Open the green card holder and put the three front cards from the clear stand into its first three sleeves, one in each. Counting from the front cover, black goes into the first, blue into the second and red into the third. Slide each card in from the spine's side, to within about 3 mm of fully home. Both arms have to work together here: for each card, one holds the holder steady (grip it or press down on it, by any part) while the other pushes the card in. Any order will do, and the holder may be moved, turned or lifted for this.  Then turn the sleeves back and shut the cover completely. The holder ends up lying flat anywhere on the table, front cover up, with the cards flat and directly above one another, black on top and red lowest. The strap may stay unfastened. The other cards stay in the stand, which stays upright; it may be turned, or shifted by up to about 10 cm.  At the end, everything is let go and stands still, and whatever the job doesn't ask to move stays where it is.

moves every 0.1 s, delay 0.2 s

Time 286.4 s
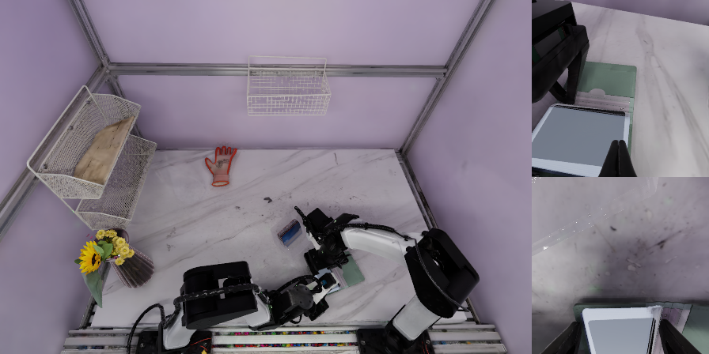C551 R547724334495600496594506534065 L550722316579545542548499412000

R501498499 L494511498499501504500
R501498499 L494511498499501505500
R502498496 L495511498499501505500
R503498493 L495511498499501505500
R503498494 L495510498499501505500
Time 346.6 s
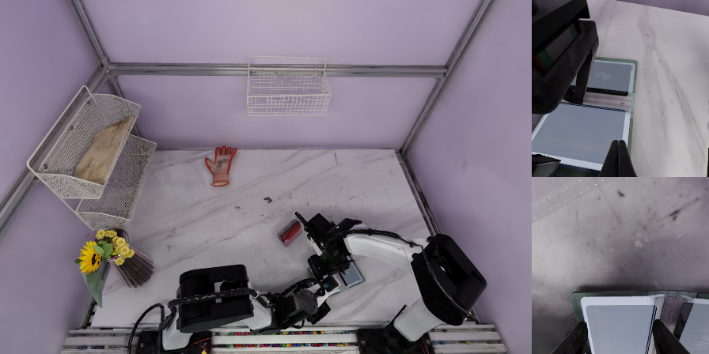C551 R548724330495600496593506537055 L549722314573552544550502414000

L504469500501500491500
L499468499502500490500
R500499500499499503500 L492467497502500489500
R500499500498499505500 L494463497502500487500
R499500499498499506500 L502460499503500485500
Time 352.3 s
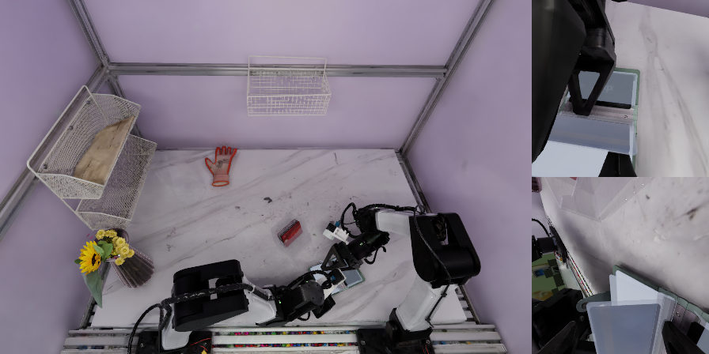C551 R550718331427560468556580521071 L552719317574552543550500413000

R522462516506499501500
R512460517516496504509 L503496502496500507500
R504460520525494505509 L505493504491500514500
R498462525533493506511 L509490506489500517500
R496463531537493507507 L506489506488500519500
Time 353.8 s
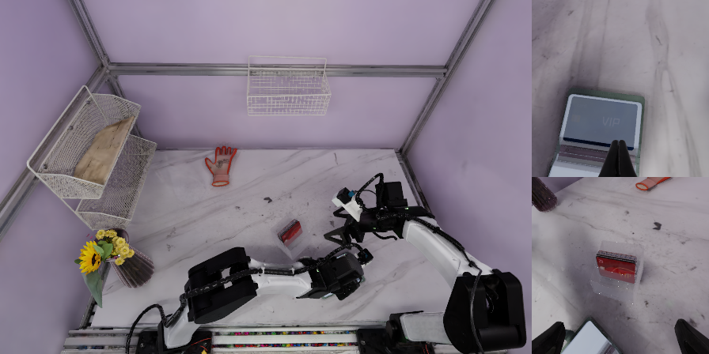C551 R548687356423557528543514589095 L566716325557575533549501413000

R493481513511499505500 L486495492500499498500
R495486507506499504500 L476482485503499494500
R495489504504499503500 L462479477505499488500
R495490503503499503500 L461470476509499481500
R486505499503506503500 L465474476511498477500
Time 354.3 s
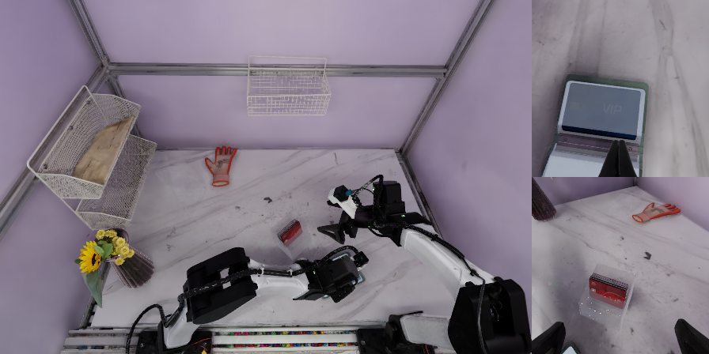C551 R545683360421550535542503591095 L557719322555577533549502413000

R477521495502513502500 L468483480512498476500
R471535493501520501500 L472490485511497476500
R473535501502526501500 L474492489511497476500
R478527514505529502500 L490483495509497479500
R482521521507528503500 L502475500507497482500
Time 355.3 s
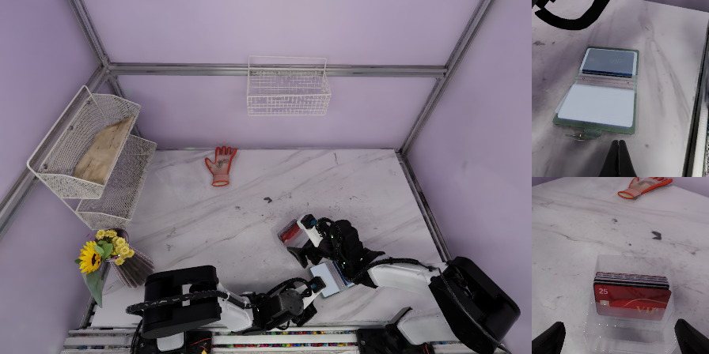C551 R527708353436553555566502575095 L539718312574552542550500413000

R503493511504506502500 L499495499
R502497507502503501500 L498498499
R502499505 L498501499
R501500503 L498502500
R502501502
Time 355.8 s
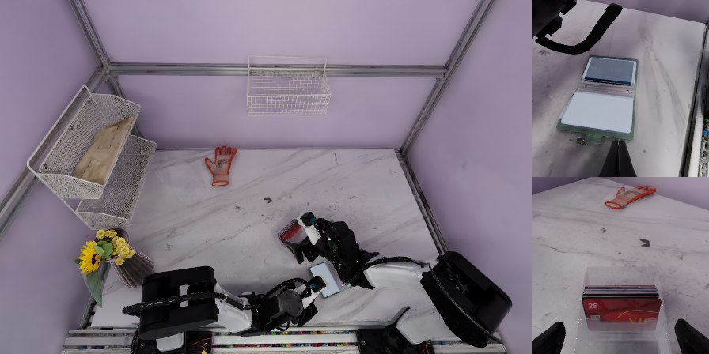C551 R527706357439548563572501570095 L540715312575549544550500414000

R502502502
R501502501
hold
hold
hold
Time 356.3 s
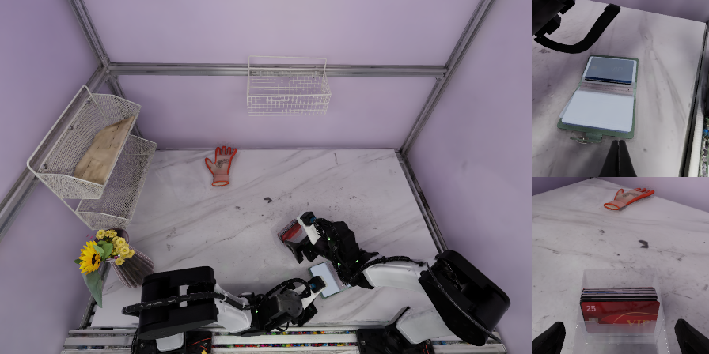C551 R527706357439548563572501569095 L539715312575549544550500414000

hold
R498502502
R496503504
R494504507
R492501509
R492495509
R491492510503500502500
R491492511504500502500
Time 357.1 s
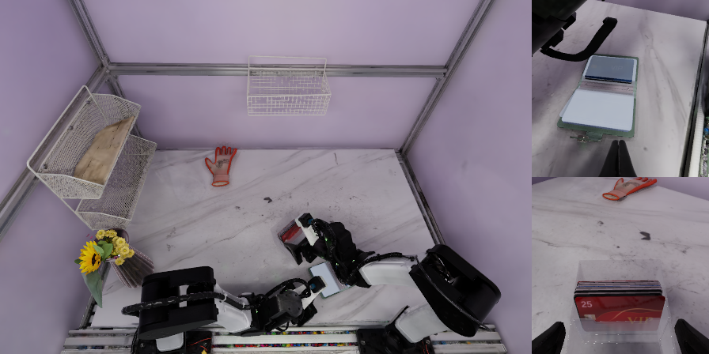C551 R526711358440551562572501569095 L539715312575550544550500414000

R492493511503500502500
R493493509503500502500
R494492508503500502500
R493492508503500502500
R494493508
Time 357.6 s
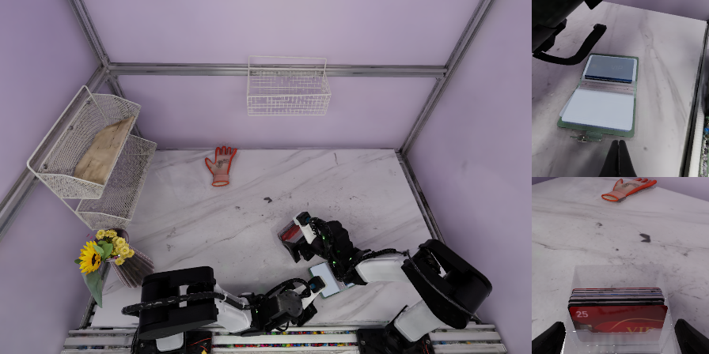C551 R525711360440550562572501569095 L539716312575550544550500414000

R493492508
R494493508
R494493507
R495493506
R496493505
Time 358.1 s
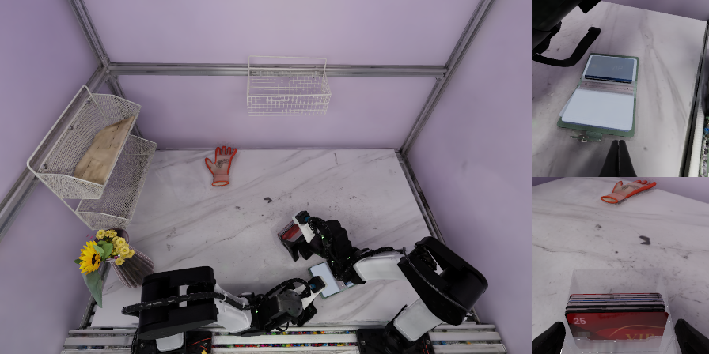C551 R524711361440549563573501569095 L539716312575550544550500414000

R496493505
R496493505
R496494504
R498497502
hold
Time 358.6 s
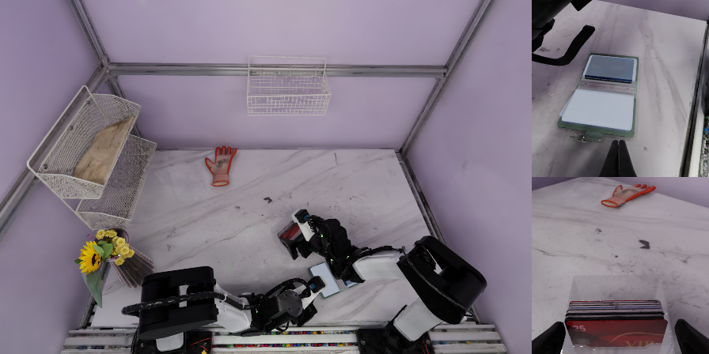C551 R523710362439548564573500569095 L539716312575550544550500414000

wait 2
R499500499
hold
R499500498
R499500498
R499500498
R499500498
R499500498
R499500498
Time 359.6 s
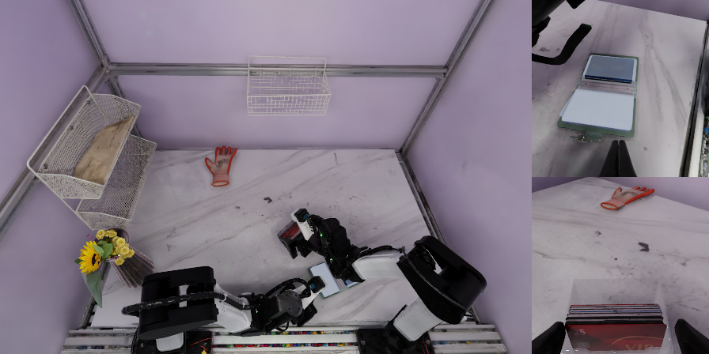C551 R523709362440548564573500569095 L539716312575550544550500414000

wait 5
R500501500
hold
hold
hold
hold
R500501500499500500495
R500500500500500500495
R500501500500500500492
R500501500500500500492
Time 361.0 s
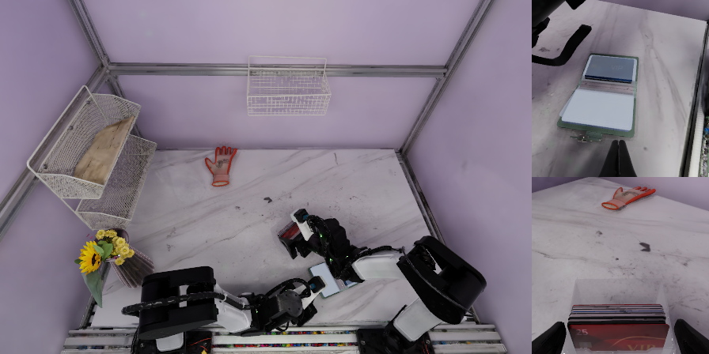C551 R523709362439548564573500569091 L539716312575550544550500414000

R500501500500500500492
R500500500500500500492
R500501500500500500495
R500500500500500500495
R500501500500500500506
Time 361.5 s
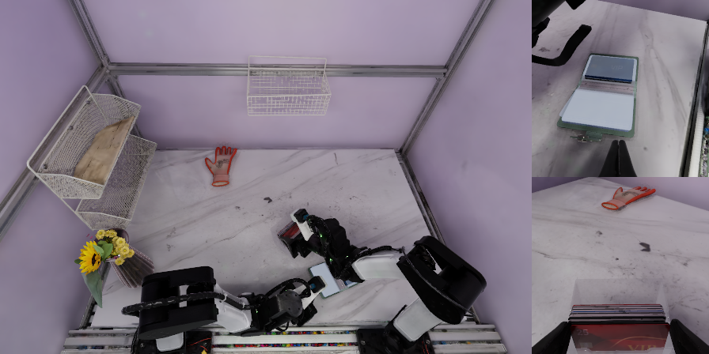C551 R523709362439548564573500569085 L539716312575550544550500414000

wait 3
R500497500
R499495501
R498488502
R496481504
R496482504
R498485502
R500492500
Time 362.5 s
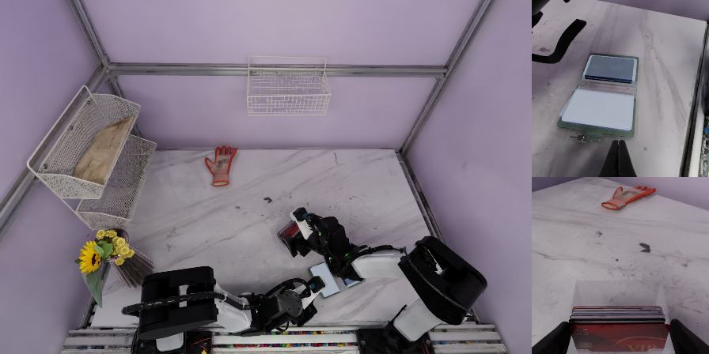C551 R522707363440548564573500569085 L539716312575550544550500414000

R501495499
R500493499
R500492499
R500492500
R500494501
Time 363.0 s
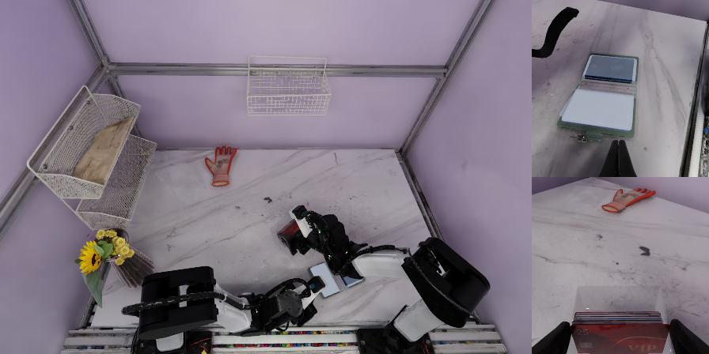C551 R522707363440549563572500569085 L539716312575550544550500414000

R500497501
hold
hold
hold
hold
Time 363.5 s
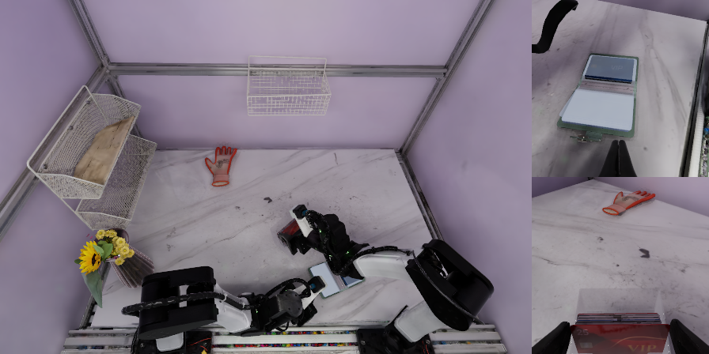C551 R522705363440548564573500569085 L539715312575550544550500414000

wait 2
R495486505
R491472510
R499471508496507501500
R511481500490514501500
R527503490482522500500
R537517486477528500500
R542520486475532500500
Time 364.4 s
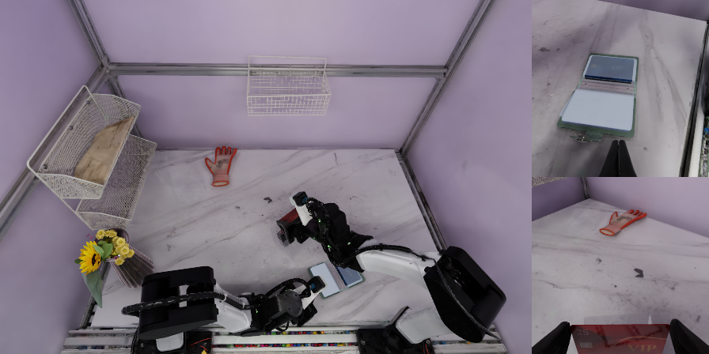C551 R521692365444547568579505562085 L539715312575550544550500414000

R545518486475534501500
R545515486476535502500
R546515485476536502500
R547516483476536501500
R547516482476535501500
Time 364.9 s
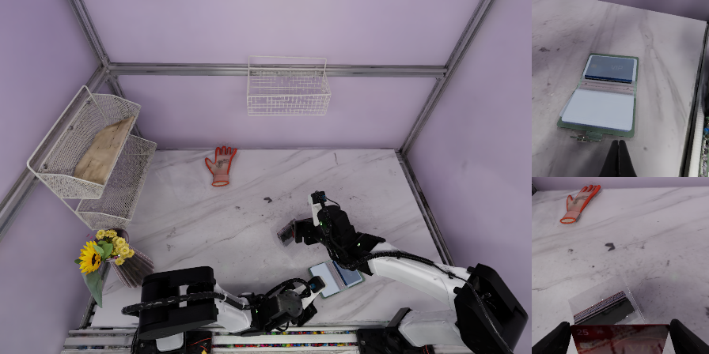C551 R535694361468563570595522524085 L539715312575550544550500414000

R548518480476535501500
R549519478475536501500
R548523476475536500500
R547526474475537500500
R545532471475536500500
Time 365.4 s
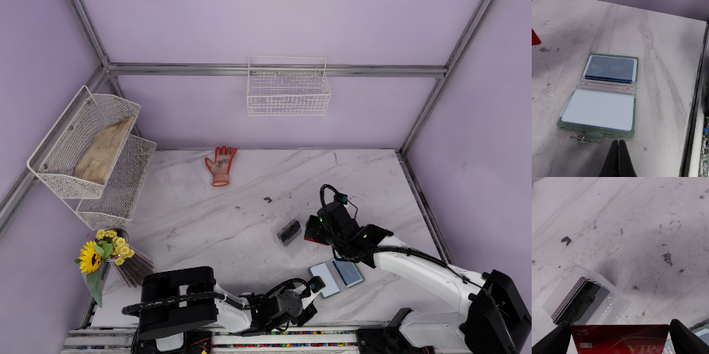C551 R547696356488578561594528483085 L539715312575550544550500414000

R544536468474536499500
R542537466474535500500 L512501503
R539535465474535501500 L523503506
R537534465474535502500 L526509506
R536534464473534502500 L520521504500500503500
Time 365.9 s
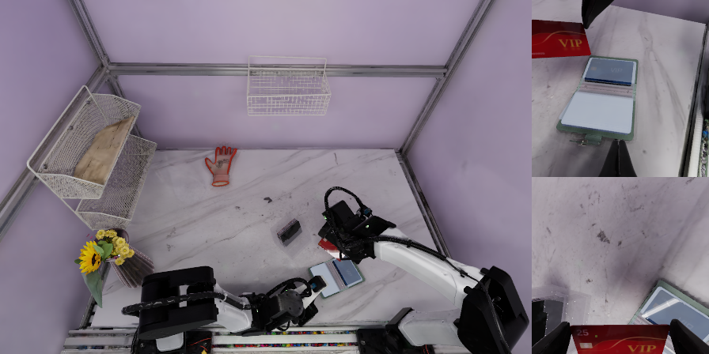C551 R561704348506591540576522439085 L542714312576548544550499414000

R532534464474531501500 L507529501500500504500
R529535463475527501500 L501529501500500503500
R519536468480518500500 L499526501
R513537472485510499500 L499524500
R507531476488505498500 L498525500
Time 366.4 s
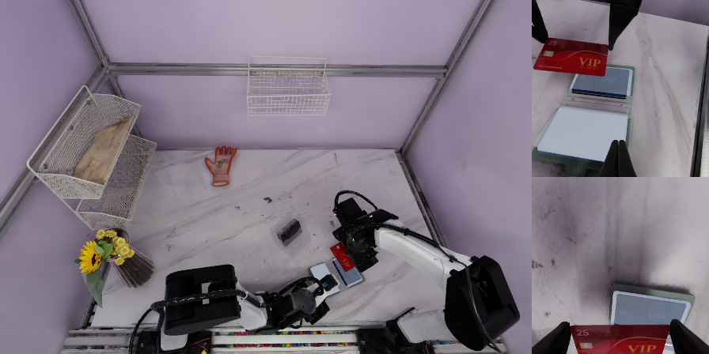C551 R571713341510598514542509410085 L549719314576548544550499414000

R504525482492503498500 L497526499
R502519486493502498500 L496522499
R502517485493501497500 L495516499
R503515484493500497500 L494514499
R505513484492500497500 L493514499500500504500
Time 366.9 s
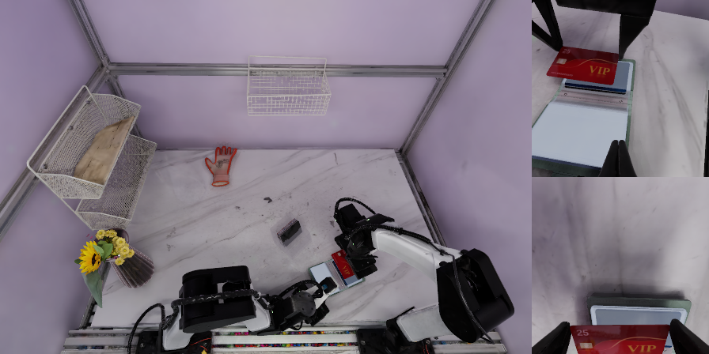C551 R571719339510599510538506408085 L550723314577547544550499414000

R507512483492500496500 L493515499499500504500
R507512484492500496500 L493516498499500504500
R507512484492500496500 L493515499499500504500
R507510485493500497500 L493514499500500504500
R505506488495500498500 L493513499499500505500
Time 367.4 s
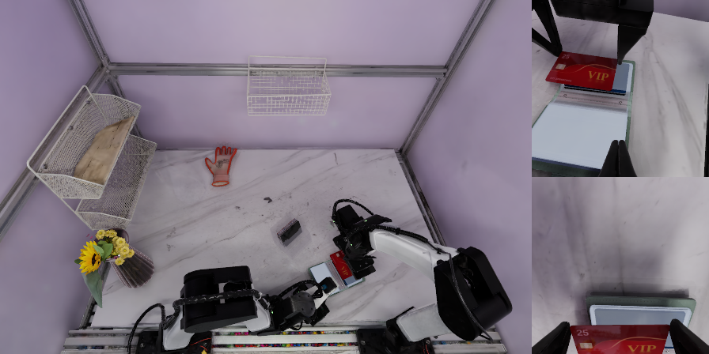C551 R571721337511599508538504407085 L550723314577545544550498414000

R503502492497499498500 L493513499499500505500
R503501494497499499500 L493513498499500506500
R503501495 L493513499499500506500
R502500498 L493513499499500506500
R502500498 L494513498499501505500
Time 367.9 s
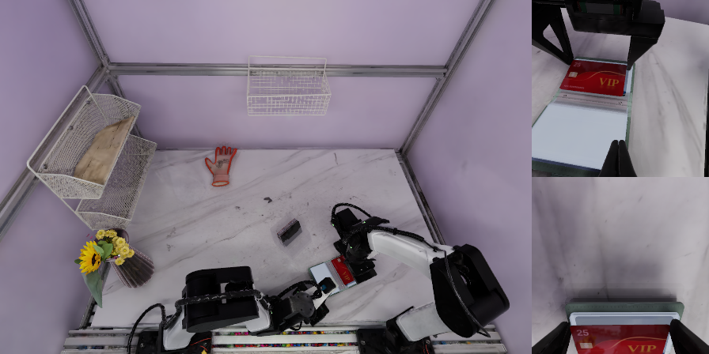C551 R572722335512599505538500407085 L550723314578545544550498414000

R502500499 L494512498499500505500
L494512499499500505500
L494511499499500505500
L494511499499500505500
L494511499499500505500
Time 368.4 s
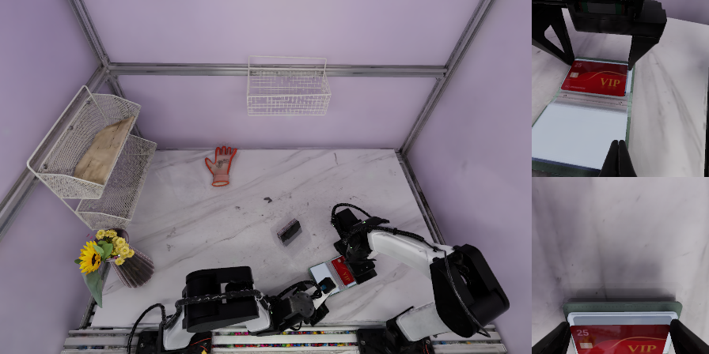C551 R572722335512599504538499408085 L550723314578545544550498414000

L494510499499500505500
L495510499499500505500
L495510499499500505500
L494510499499500505500
L494510499499500505500
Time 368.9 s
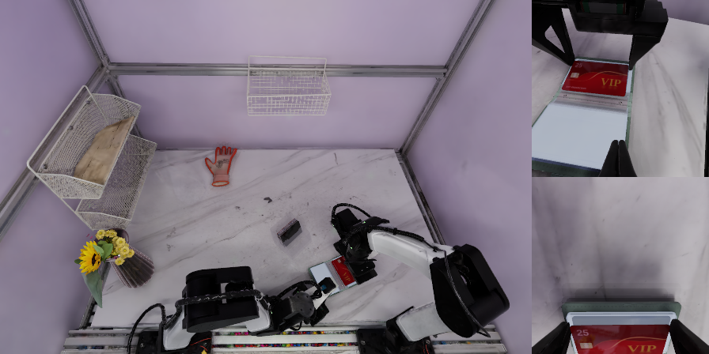C551 R572722334512599504539499408085 L550723314578545544550498414000

L494510499499500505500
L495510499499500505500
R497500499 L494510499499500505500
R495500497500501500500 L494510499499500505500
R493500496 L495510499499500505500
R492500495500503500500 L495510499499500505500
R491500496 L495510499499500505500
R492500497 L495510499499500505500
R492500499 L494510499499500505500
R491500499 L495510499499500505500
R493500500 L494510499499500505500
